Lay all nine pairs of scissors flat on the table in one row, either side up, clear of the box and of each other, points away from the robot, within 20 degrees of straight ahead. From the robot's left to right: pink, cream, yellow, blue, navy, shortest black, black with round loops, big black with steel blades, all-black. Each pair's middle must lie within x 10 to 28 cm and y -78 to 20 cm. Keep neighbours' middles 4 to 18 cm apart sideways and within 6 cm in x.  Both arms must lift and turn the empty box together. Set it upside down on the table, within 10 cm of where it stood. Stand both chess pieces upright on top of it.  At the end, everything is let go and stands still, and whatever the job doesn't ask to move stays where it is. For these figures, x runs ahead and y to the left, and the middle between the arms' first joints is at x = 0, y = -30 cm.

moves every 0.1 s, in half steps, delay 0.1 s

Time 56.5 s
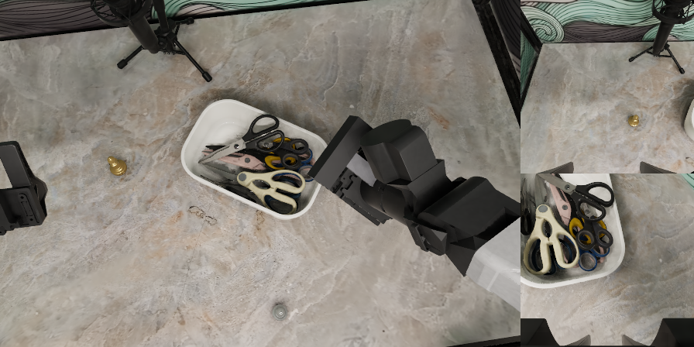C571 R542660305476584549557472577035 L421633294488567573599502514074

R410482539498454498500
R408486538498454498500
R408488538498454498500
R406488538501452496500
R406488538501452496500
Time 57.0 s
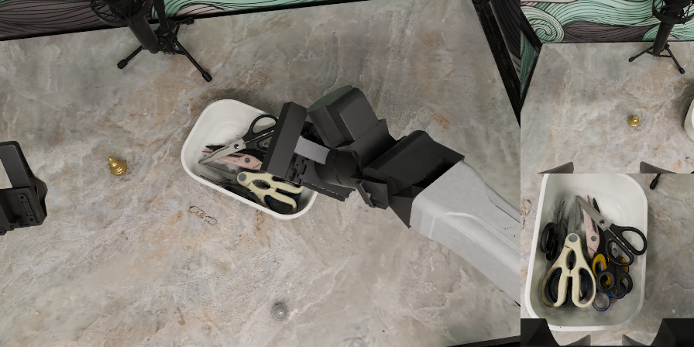C571 R526660312467587537533474591035 L421633294488567573599502514074

R406488538500452498500
R406490540500452498500
R408492538500454498500
R432490525500466500500
R437490522500468500500
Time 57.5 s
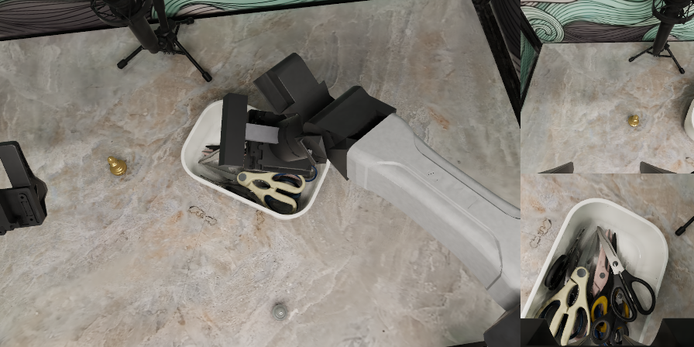C571 R509662320462589524505476597035 L421633294488567573599502514074

R441488520500470500500
R436490526502470502500
R452494516502478502500
R456496512502480500500
R462494509502482500500
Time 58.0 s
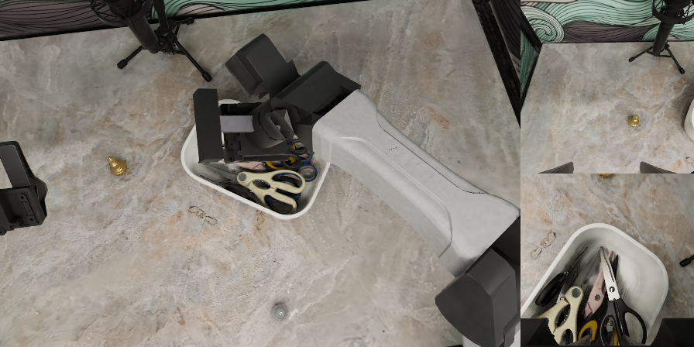C571 R501662324460590516489478597035 L421633294488567573599502514074

R460492511502484500500
R467494508500486500500
R467494508502488502500
R469496508502488502500
R469496506500488500500
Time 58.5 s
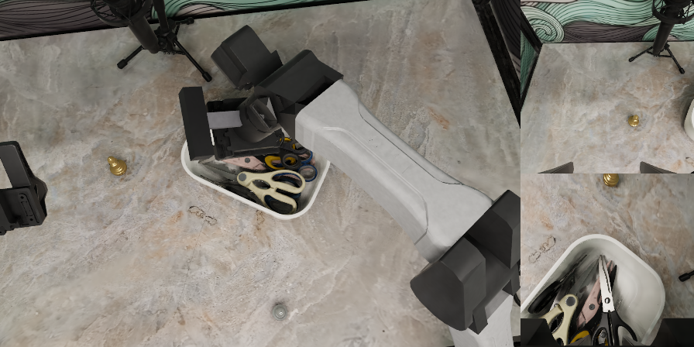C571 R497662326459590513481478596035 L421633294488567573599502514074

R471496504500488500500
R475496503502492502500
R482496500502494502500
R484494500
R484494500
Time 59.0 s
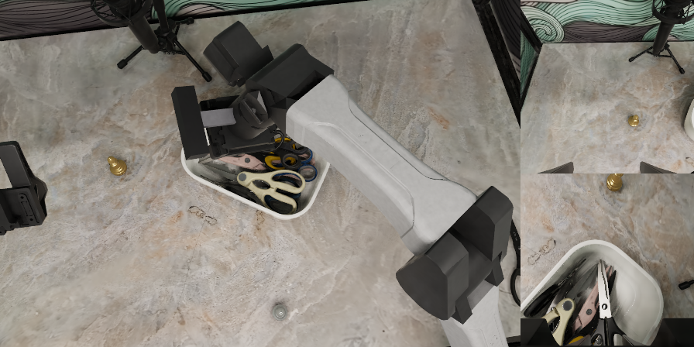C571 R494662326459591510477479595035 L421633294488567573599502514074

R486496498
R490498497
R494500497
hold
hold
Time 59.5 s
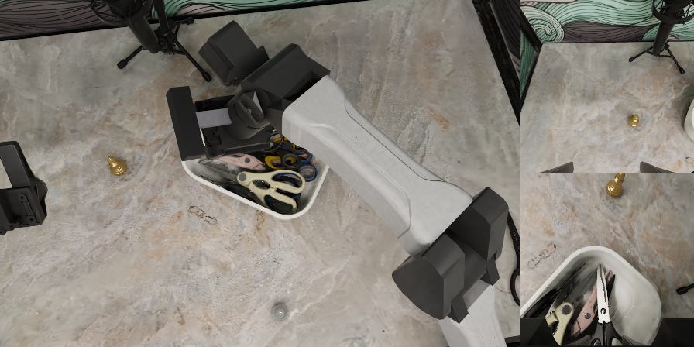C571 R493661326458590510476478595035 L421633294488567573599502514074

hold
R498512502505504491500
R493524505513508480500
R493536507518512470500
R499542508521516466500
R508540515523522465500
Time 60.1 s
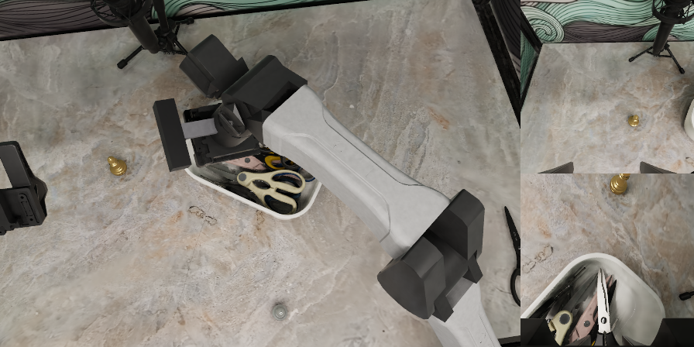C571 R489665325465593514474476593035 L421633294488567573599502514074

R513532522527524465500
R517528522522520475500
R520526517516516484500
R518522515511512491500
R521524509507510493500
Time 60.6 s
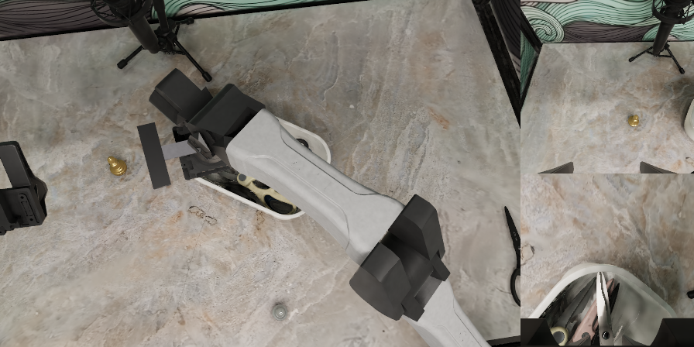C571 R488673326480595525475470592035 L421633294488567573599502514074

R521518507505508495500
R517512506504508497500
R515510506504508497500
R513504506504508499500
R513504508504508499500
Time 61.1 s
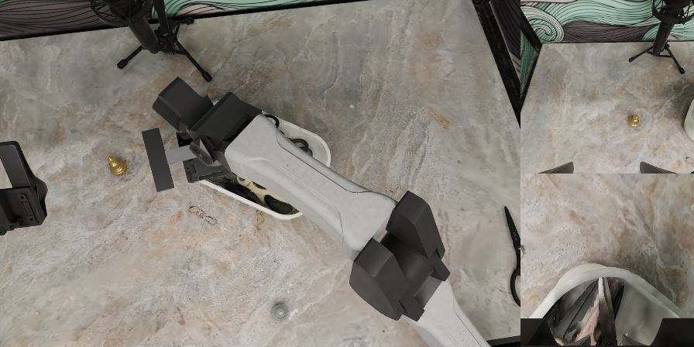C571 R489678327482595526476470592035 L421633294488567573599502514074

R511506510503506496500
R511504508503506496500
R511504508503506496500
R511502508504506499500
R511500508504506499500
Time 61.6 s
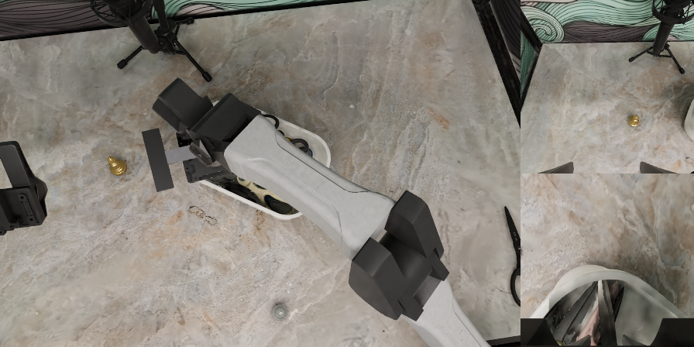C571 R488678327482595526476470592035 L421633294488567573599502514074

R511500508503506496500
R513502506503506496500
R511502506502506498500
R508502503
R506502501
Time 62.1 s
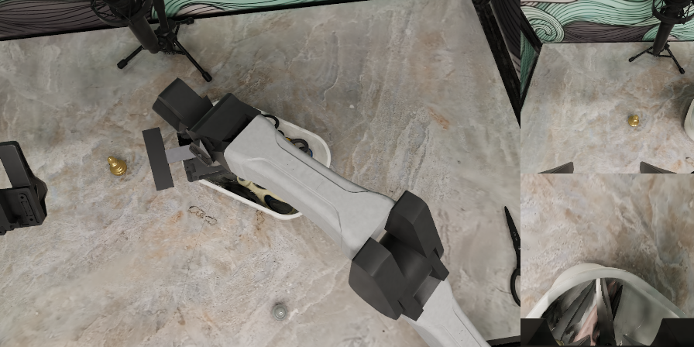C571 R489678327483595527477469592035 L421633294488567573599502514074

R504500501
hold
hold
hold
R500496502
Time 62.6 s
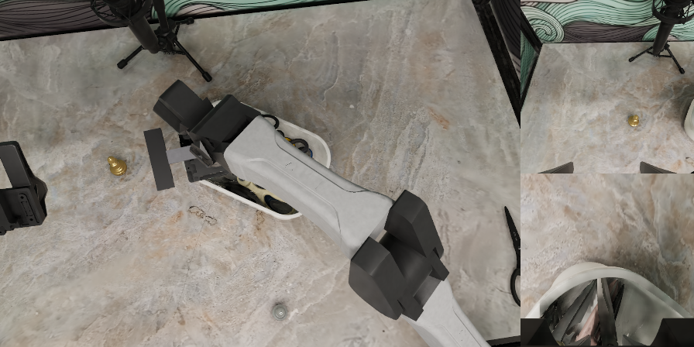C571 R490679327484595528478469593035 L421633294488567573599502514074

R500494502
R500494502
R500494502
R500496502
R500496502
R500496502
R500496502
R500496502
R500494502
R500496502
R500496502
R500496500
R498496500500500500465
R498496500500500500465
R498496500500500500481
R498496500502500500486
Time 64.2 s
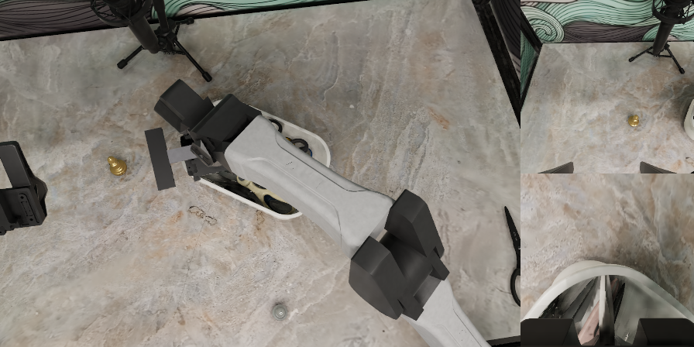C571 R490679328485595528478470593014 L421633294488567573599502514074

R498496500502500500486
R498496500502500500486
R498496500
R498496500
R498496500
R498496500
R498496500
R498496500
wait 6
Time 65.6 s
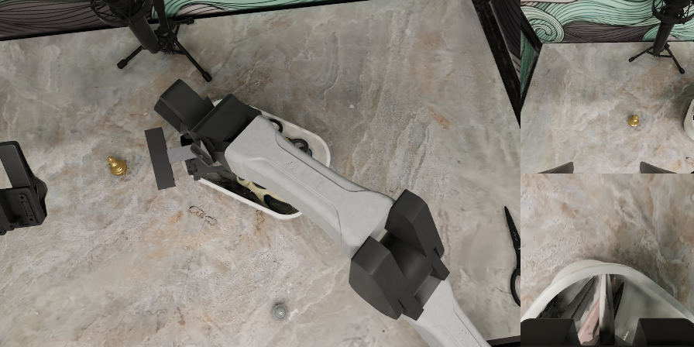C571 R490679328485595528478469592014 L421633294488567573599502514074

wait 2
R498484500
R494468501502498502490
R492438503505496507490
R489416505509496511490
R490388503514494514490
R487368504522490519490
R509380495519500521490
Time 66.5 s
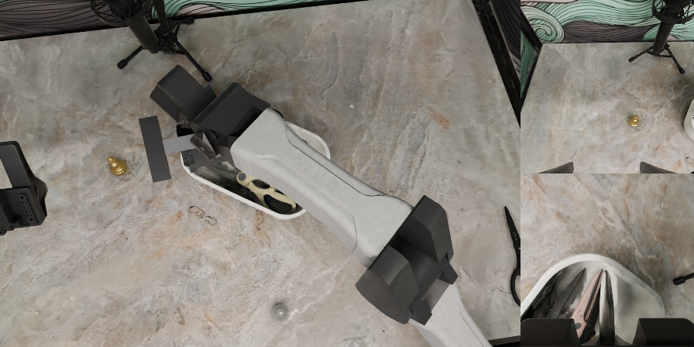C571 R489667329480592533480463591014 L421633294488567573599502514074

R530406484513508520490
R561464468500522512490
R573510463491532507490
R582536462485538504490
R587538467485542506490
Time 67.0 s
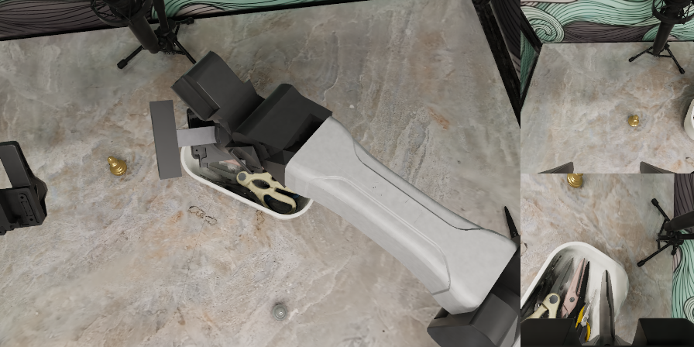C571 R496649324470585543494453588014 L421633294488567573599502514074

R589526469489544511490
R587514469490544513490
R585512469490544513490
R583516467489544511490
R583522467489544511490
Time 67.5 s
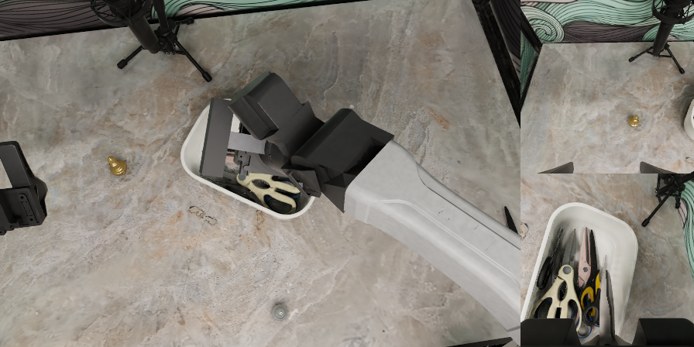C571 R513651317475585546522458588014 L421633294488567573599502514074

R581524466489544511490
R581524466488544513490
R581522466488544513490
R581522466488544513490
R579522466488544513490
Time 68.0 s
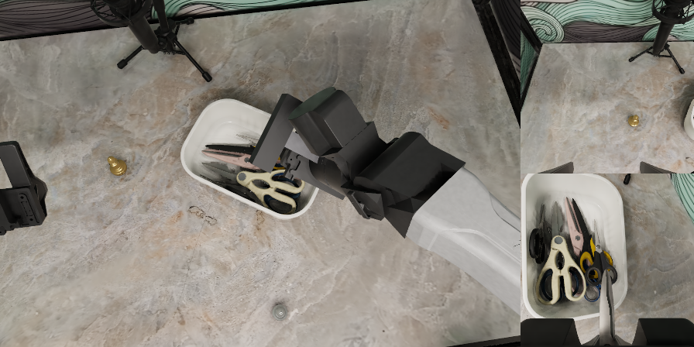C571 R529652310480585549549466580014 L421633294488567573599502514074

R579522466486542512490
R579524464486542512490
R578528462486542512490
R574532459484540512490
R572538459484538512490
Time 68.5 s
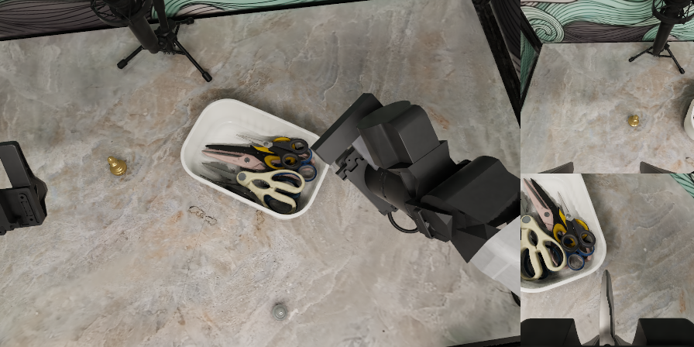C571 R547652304486585551573473563014 L421633294488567573599502514074

R570544457482538514490
R568550457482536514490
R564552458482534516490
R560554460484532516490
R558554459484532516490
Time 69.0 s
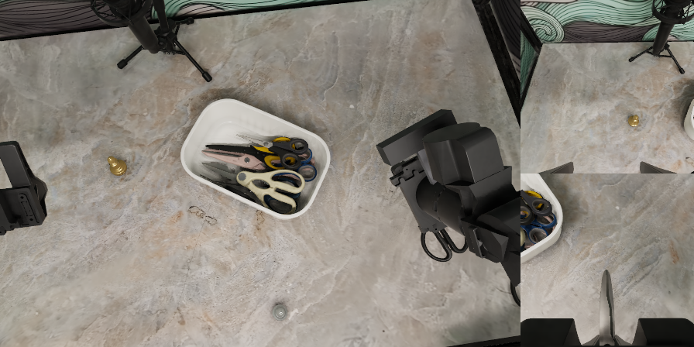C571 R564658297494586551589482542014 L421633294488567573599502514074

R556552459484530516490
R556552461483530518490
R556552461485530518490
R554552459485530518490
R552552458483528518490
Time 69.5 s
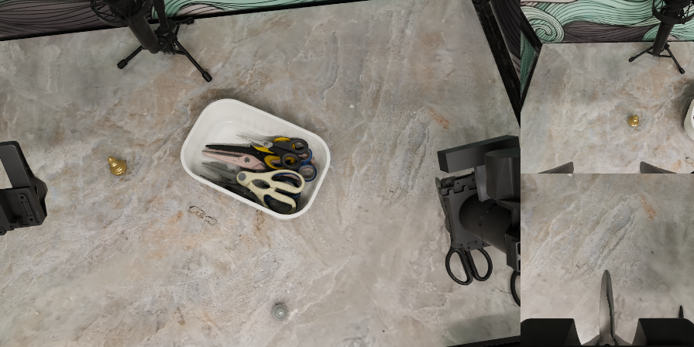C571 R579666290499588548598491518014 L421633294488567573599502514074

R549550462485526518490
R528540471488516517490
R520538474488510515490
R515538478490506515490
R519540476490508513490
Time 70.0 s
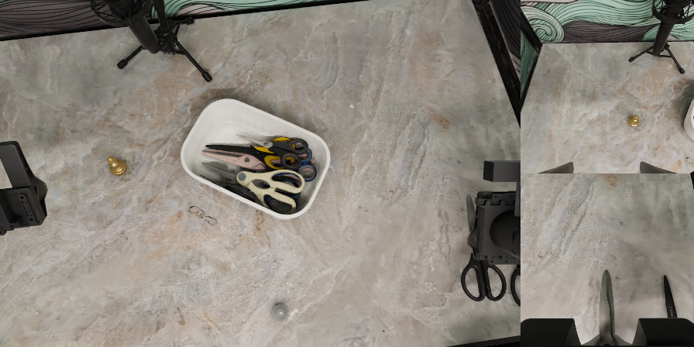C571 R589672284502589545600499498014 L421633294488567573599502514074

R513538478489504511490
R504536484490500511490
R498534488491496509490
R494536485491496509490
R492538485489496509490
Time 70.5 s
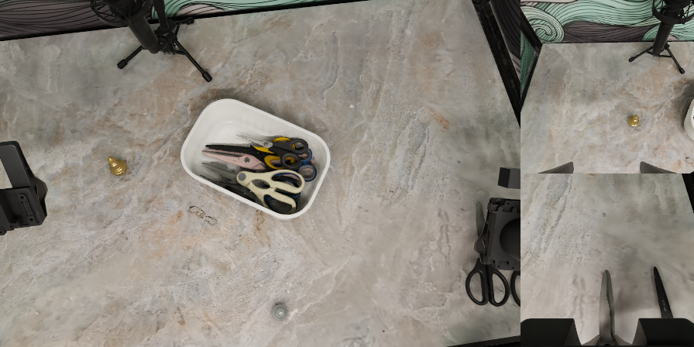C571 R593676283503589545600501492014 L421633294488567573599502514074

R494538485489496509490
R494538485489496509490
R494536485487496508490
R492530485487496506490
R492524487489496507490
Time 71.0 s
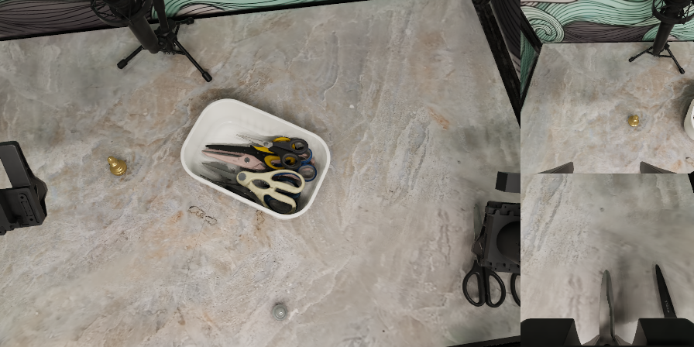C571 R594679283502589545600502491014 L421633294488567573599502514074

R492522487489496507490
R492520487489494507490
R492520487489496507490
R491516489491496505490
R493510491494498503490
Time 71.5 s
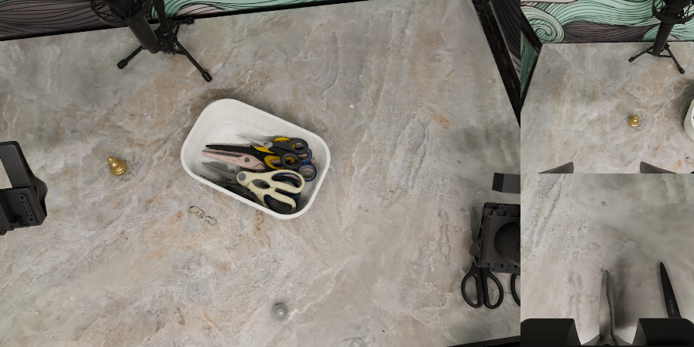C571 R593681282501590543600503492014 L421633294488567573599502514074

R497506494
R499504496
R499502496
hold
hold
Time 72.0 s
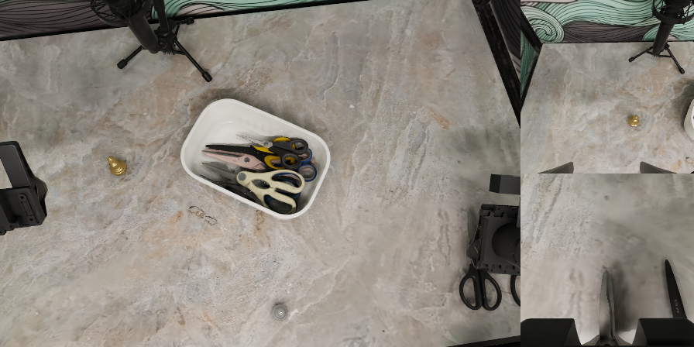C571 R593682281499591541600504493014 L421633294488567573599502514074

hold
hold
R496506503500484500490
R493512507500470500490
R493510507500472500538
R497504508504480501538
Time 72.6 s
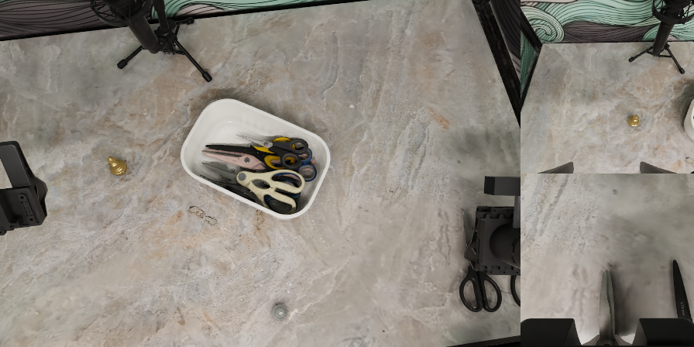C571 R592683281496592539600505500016 L421633294488567573599502514074

R499498510506490501533
R501498508504494501511
R501486508
R501474508
R503450510
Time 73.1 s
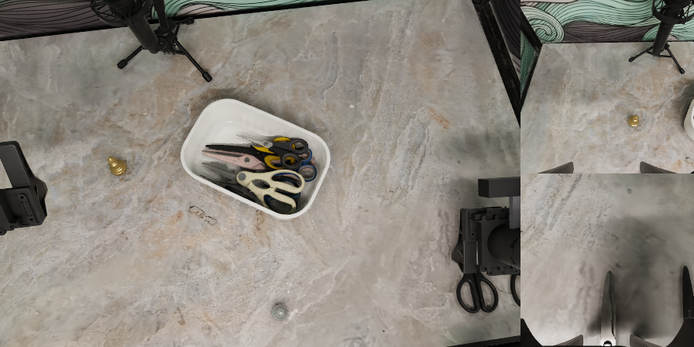C571 R591684280492592538600506506052 L421633294488567573599502514074

R506424519508500497500
R499398540515498496500
R490390545517496496500
R467410552515488494500
R447432553511484493500
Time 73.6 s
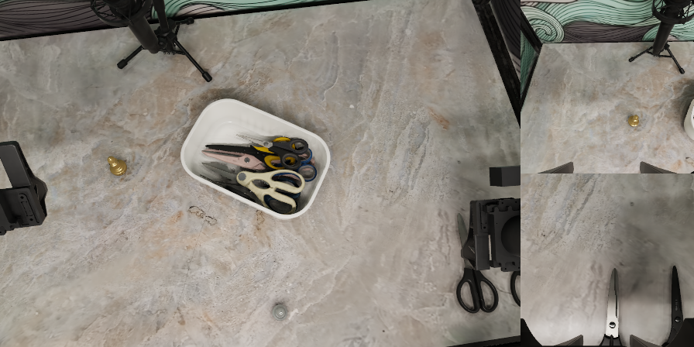C571 R589671281491593536599506509052 L421633294488567573599502514074

R435454550507482493500
R435466548503482492500
R435470546503482490500
R435468550505482491500
R435466550507482491476
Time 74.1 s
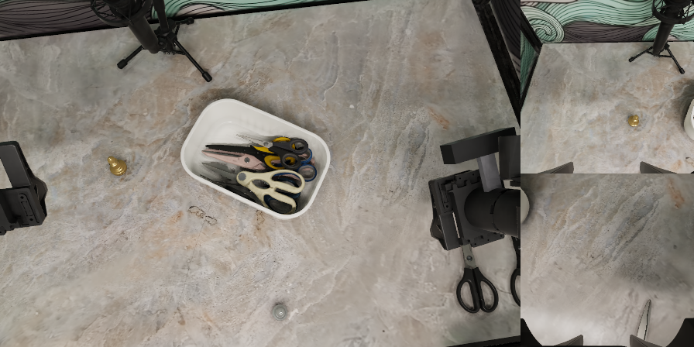C571 R574665290485592535595504530052 L421633294488567573599502514074

R435468552507482491476
R433468552507482491491
R431468549507480491509
R429468549505480493500
R429468549505478493500
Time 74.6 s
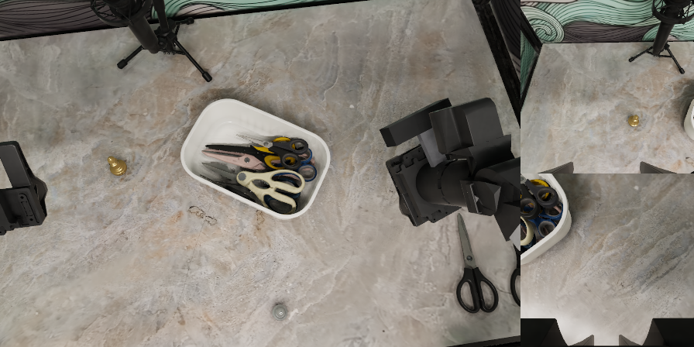C571 R559662298482593532588500547027 L421633294488567573599502514074

R429470551507478493500
R427472551507476493500
R427478551507474491500
R425482551507472491500
R425486551507472491500
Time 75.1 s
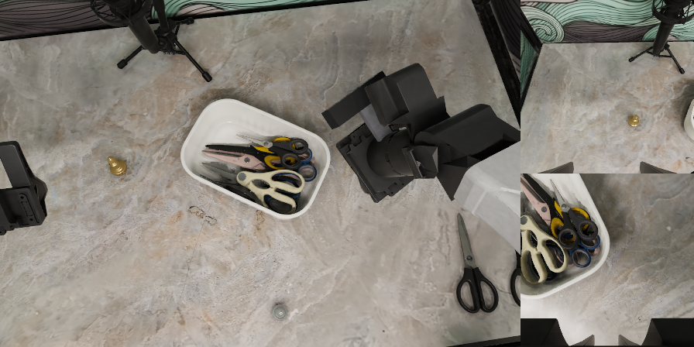C571 R543659306480594528579498561027 L421633294488567573599502514074

R425488551509472493500
R425490551509472493500
R425494549507470493500
R421496548507470493500
R421496548507470493500
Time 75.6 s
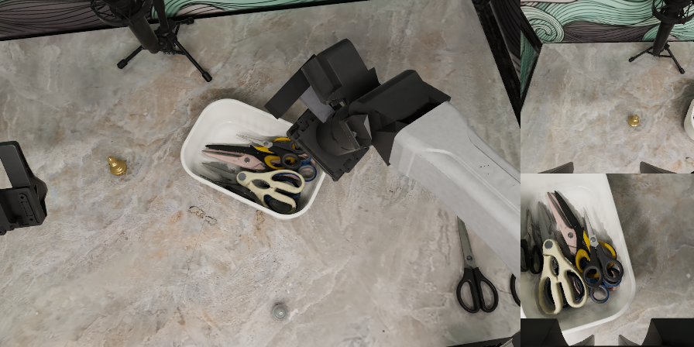C571 R528660314478594525566496575027 L421633294488567573599502514074

R445494533507478495500
R449494532506480497500
R452492530506482497500
R445494533506482497500
R459496521504486497500
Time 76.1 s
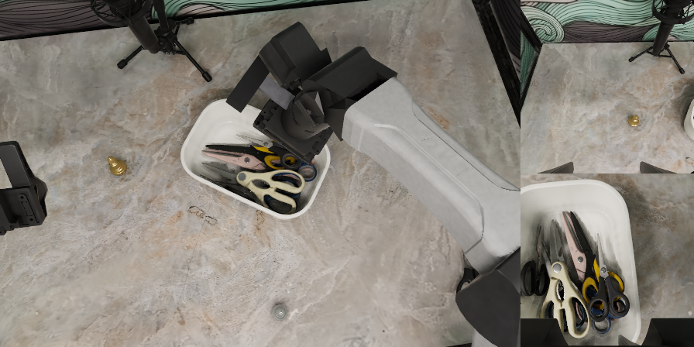C571 R517661321478595522554493584027 L421633294488567573599502514074

R463496517504488497500
R467494518506488499500
R465494518506490499500
R470496514504490499500
R470496512504490499500
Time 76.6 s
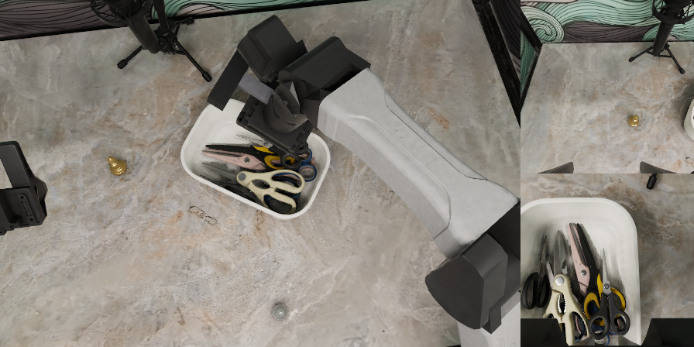C571 R512661324478595521548492587027 L421633294488567573599502514074

R472496512504490499500
R470496512504492499500
R472498510504492501500
R479498507504494501500
R483496504
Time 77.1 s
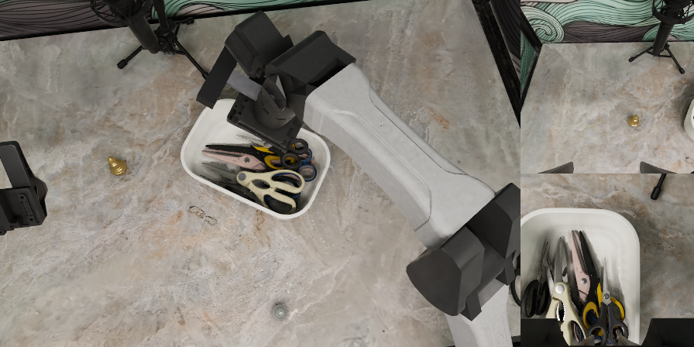C571 R509662326478595520544491589027 L421633294488567573599502514074

R486494502
R486496502
R486496500
R488498500
R492498501
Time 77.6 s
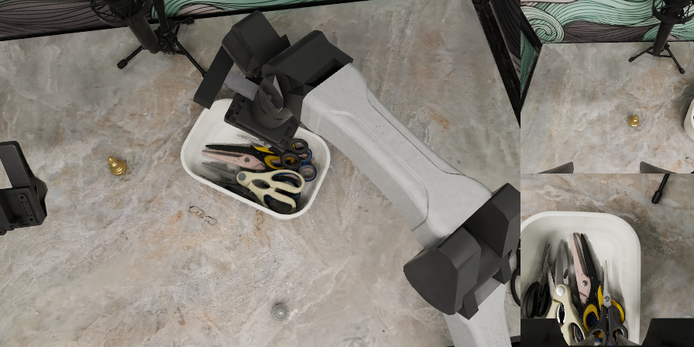C571 R508661326477595521543491590027 L421633294488567573599502514074

hold
hold
hold
hold
R499516506496502497500
R497534510495502495500
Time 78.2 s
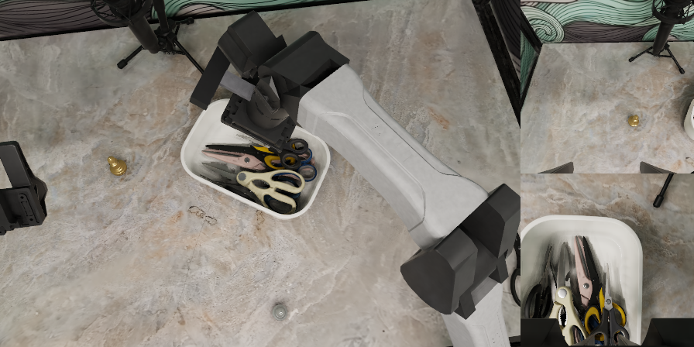C571 R507661326477595521543491590027 L421633294488567573599502514074

R494550511491502493500
R497554510489504492500
R497536510493504495500
R499526506
R499518504
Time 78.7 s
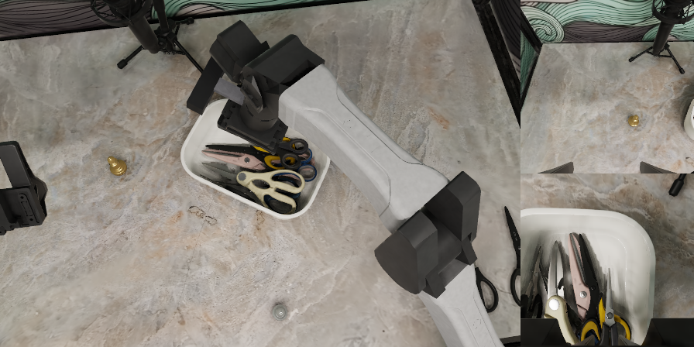C571 R506671327482597515542494590027 L421633294488567573599502514074

R502520502
R509524495
R509516495
R504508499
R504504499
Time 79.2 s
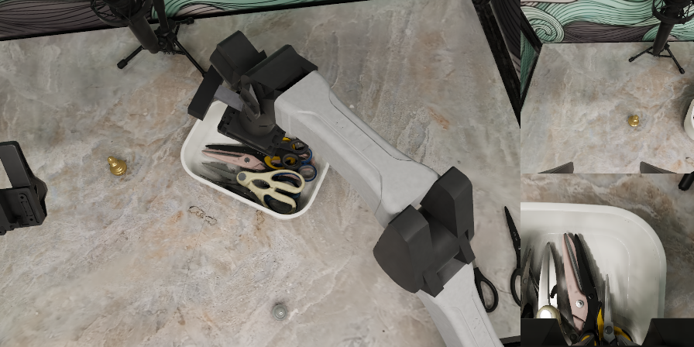C571 R505677328482597514542495590027 L421633294488567573599502514074

R504498499
R502500502
R501504504
R499502504
R499502504
R501502504
R499502504
R499502504
hold
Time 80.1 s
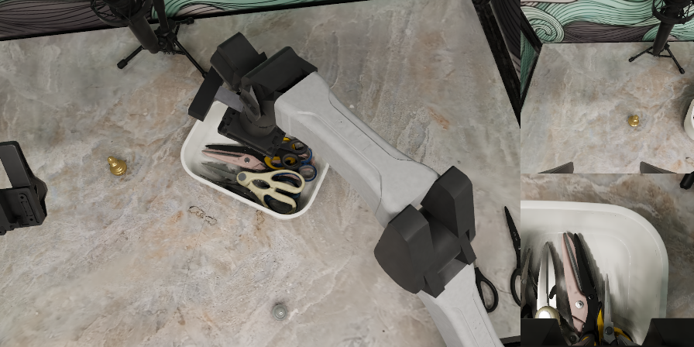C571 R505677328481597515542494590027 L421633294488567573599502514074

R504504497
R507502495
R505502495
R505502495
R505502495496500497473
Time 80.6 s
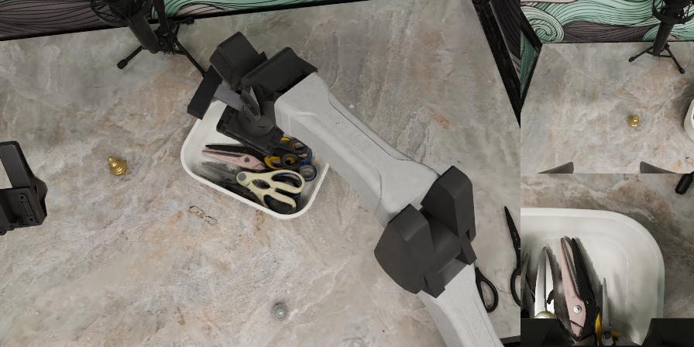C571 R504677329481597516543494590027 L421633294488567573599502514074

R505502495496500497473
R504500499498500498485
R504500499500500498485
R504500501500500498485
R502484498
R498468500502500500490
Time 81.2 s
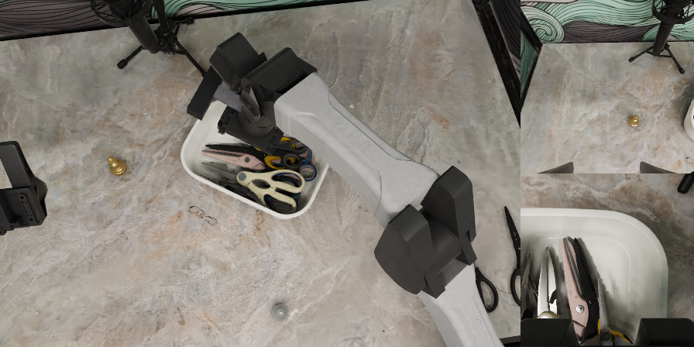C571 R505677328481597515543495590016 L421633294488567573599502514074

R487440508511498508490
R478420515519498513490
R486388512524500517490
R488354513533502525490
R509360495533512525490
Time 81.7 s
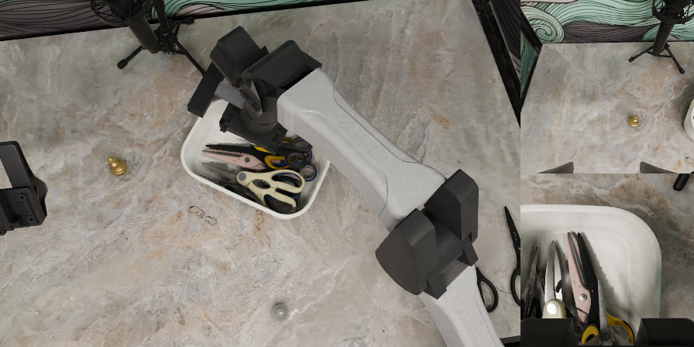C571 R506671327481597516544494590016 L421633294488567573599502514074

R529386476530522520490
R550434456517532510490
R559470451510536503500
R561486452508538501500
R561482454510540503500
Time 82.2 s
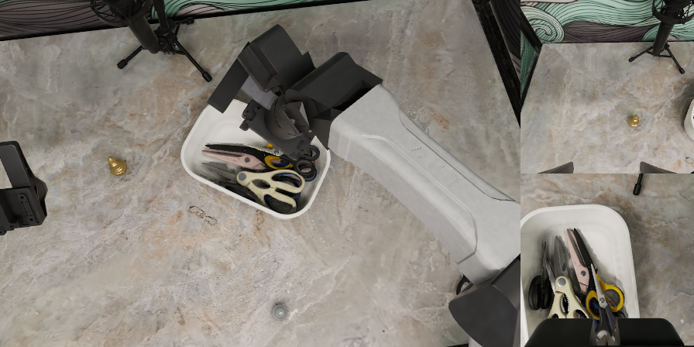C571 R514658320479593530557486581000 L421633294488567573599502514074

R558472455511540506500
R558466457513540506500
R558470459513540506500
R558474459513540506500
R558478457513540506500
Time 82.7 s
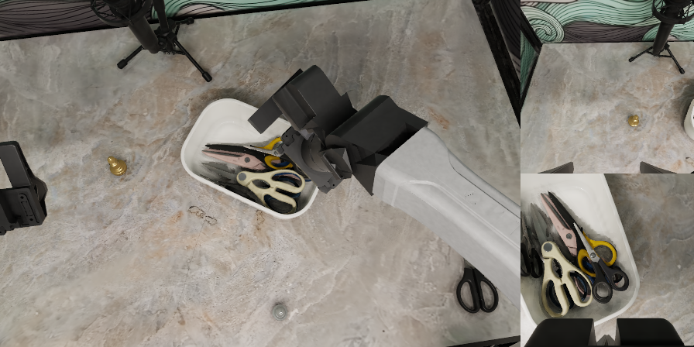C571 R528658309490593536573483566000 L421633294488567573599502514074

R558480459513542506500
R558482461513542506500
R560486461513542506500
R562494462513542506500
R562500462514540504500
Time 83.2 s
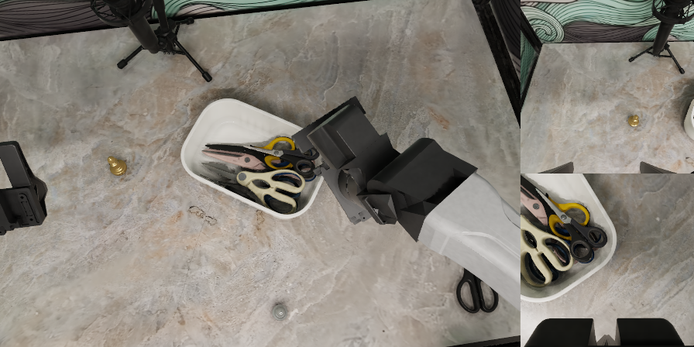C571 R541658297500592540586480546000 L421633294488567573599502514074

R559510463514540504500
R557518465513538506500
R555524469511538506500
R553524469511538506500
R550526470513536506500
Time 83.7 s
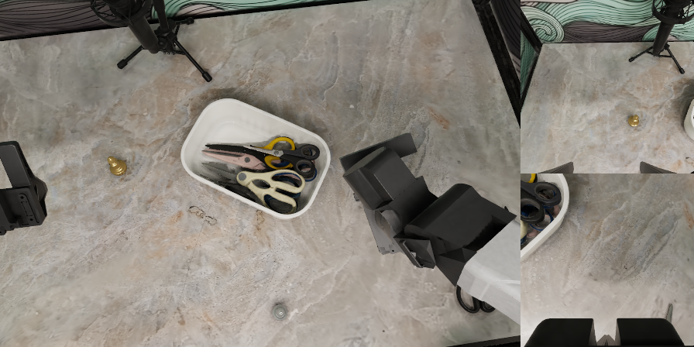C571 R555664287512591541594476526000 L421633294488567573599502514074

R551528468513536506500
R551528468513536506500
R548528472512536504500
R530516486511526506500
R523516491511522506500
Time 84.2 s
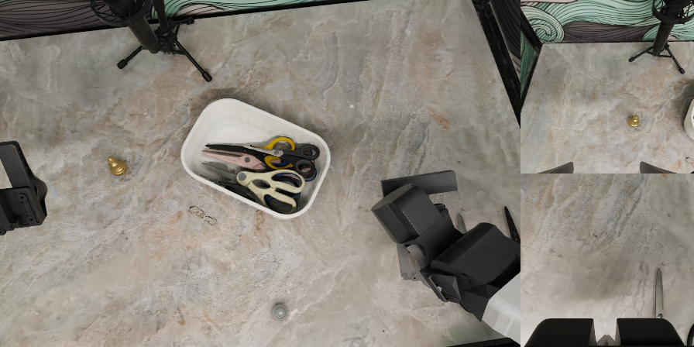C571 R566672278522589539597474505000 L421633294488567573599502514074

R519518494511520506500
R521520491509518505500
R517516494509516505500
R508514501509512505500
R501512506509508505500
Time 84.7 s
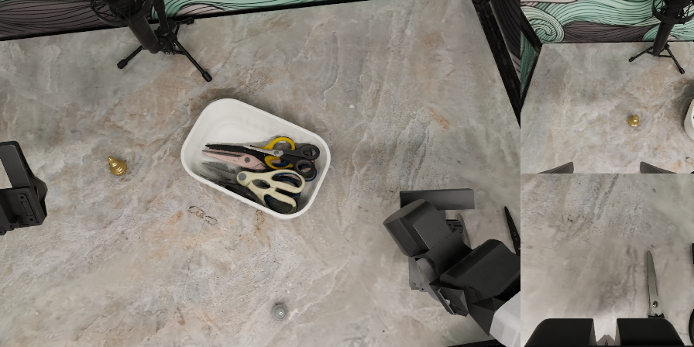C571 R571677274526589538596474495000 L421633294488567573599502514074

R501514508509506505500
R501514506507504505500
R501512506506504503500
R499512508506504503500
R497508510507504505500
